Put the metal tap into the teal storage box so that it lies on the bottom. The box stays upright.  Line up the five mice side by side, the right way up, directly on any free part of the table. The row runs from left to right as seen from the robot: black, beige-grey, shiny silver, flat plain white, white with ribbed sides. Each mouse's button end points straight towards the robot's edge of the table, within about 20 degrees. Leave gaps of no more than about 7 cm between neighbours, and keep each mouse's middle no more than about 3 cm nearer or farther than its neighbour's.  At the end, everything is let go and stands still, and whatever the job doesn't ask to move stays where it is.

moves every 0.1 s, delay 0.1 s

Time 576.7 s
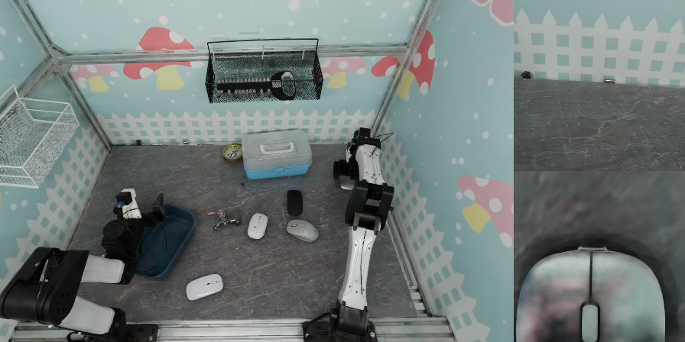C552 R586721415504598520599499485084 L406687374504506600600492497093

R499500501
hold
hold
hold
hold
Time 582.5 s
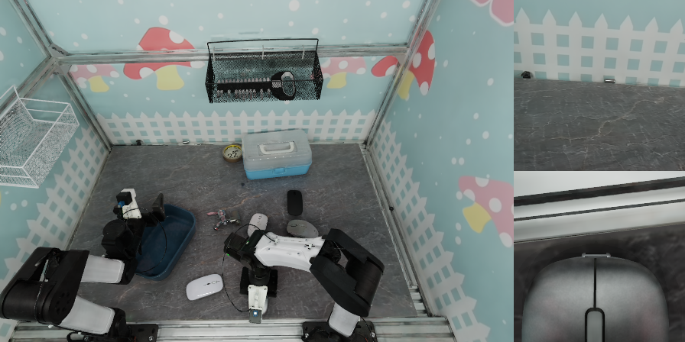C552 R499721304498597476401500511055 L406687374504506600600492497093

R500497499
R500497499
R499498499
hold
hold
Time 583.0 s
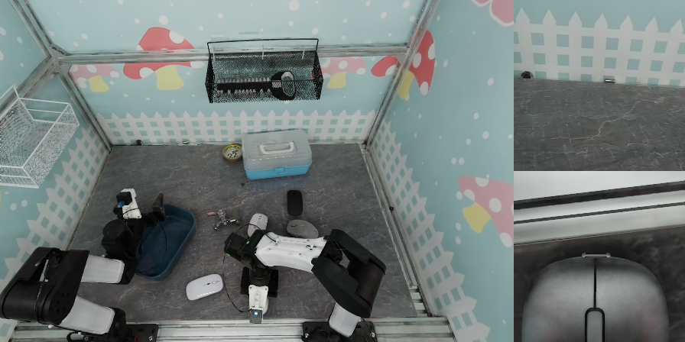C552 R499720304498597476401500511055 L406687374504506600600492497093

hold
hold
R500500500500501500514
R500500500500501500514
R500485500500501500510
R500470500
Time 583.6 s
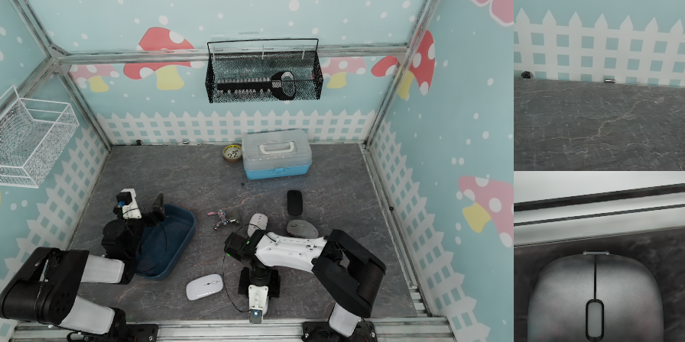C552 R499720303498597475401500511068 L406687374504506600600492497093

R489452503502508500500
R478440505504516499500
R460455507506534496515
R447475506507548493515
R439497509508559489508
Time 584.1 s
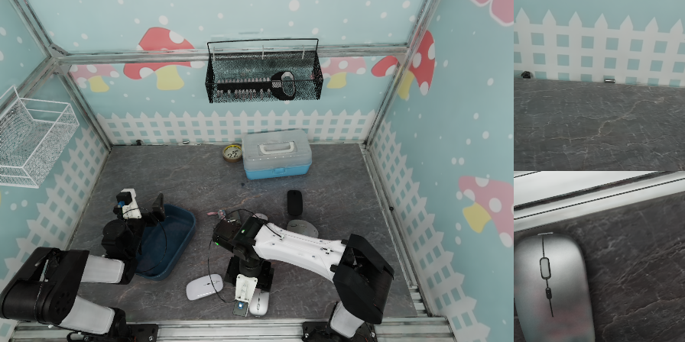C552 R486701305489598483406495533083 L406687374504506600600492497093

R434510515509566487500
R437512518509565488500
R441510519510562489500
R456507517508550491500
R468507513507540492500
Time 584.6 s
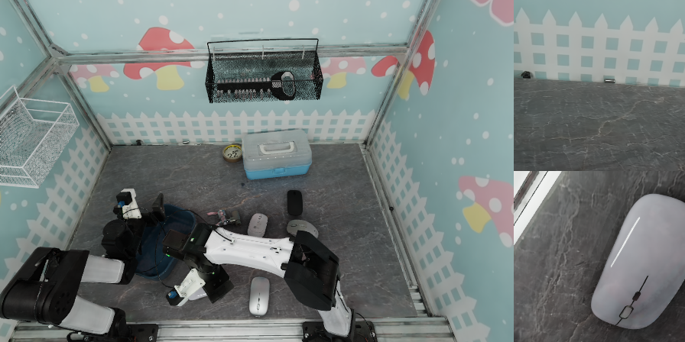C552 R460703308496600496448501585083 L406687374504506600600492497093

R486506509505526494500
R494505506504516496500
R498505505504509497500
R495505505503505499500
R493505505503503500500
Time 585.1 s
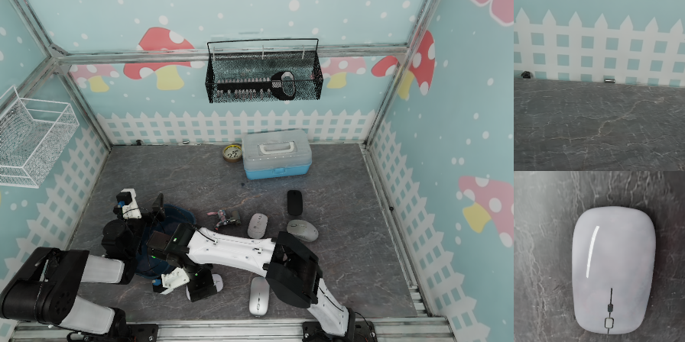C552 R458704309502600498468502595083 L406687374504506600600492497093

R492505505503501500500
R493505505503500500500
R495504503
R496502502
R497500502
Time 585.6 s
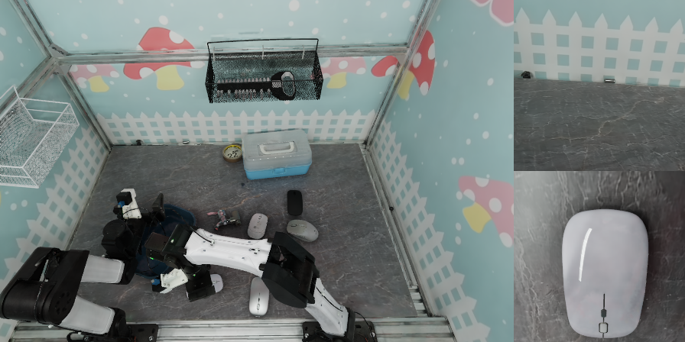C552 R457705310503600501469500595083 L406687374504506600600492497093

R497499501
hold
hold
hold
hold
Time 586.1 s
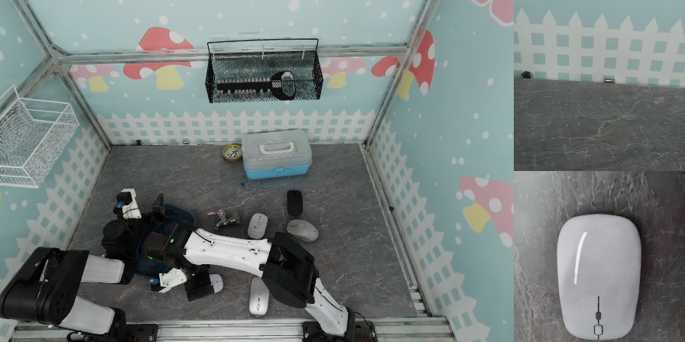C552 R456705311502600501469499595083 L406687374504506600600492497093

hold
R500515500
R500529500
R501541499
R501546499
R499538500
R497529501
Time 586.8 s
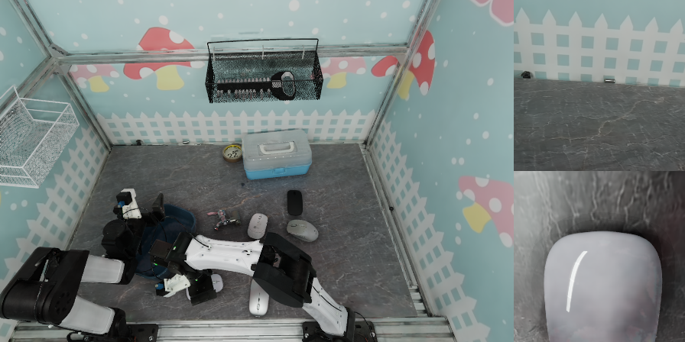C552 R457718310504600501469500595083 L406687374504506600600492497093

R497517501
R499509500
R501505500
R504505499
R505504498
